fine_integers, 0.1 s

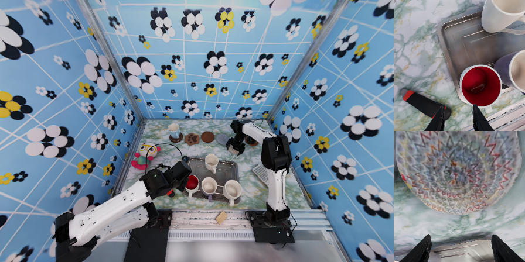R 384 -182 44, -18 12 -98, -56 -83 0, 72. L 165 149 155, 41 -19 -89, -43 -90 -1, 34. Camera -46 67 798, 64 1 -77, 0 -100 -1
38377,-18248,4402,-29300,9030,3137,7159,16491,14870,15496,28894,-6622,6931,3413

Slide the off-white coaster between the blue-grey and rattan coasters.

38496,-18080,3001,-29353,8991,3158,7088,16514,14891,15519,28890,-6617,6942,3450
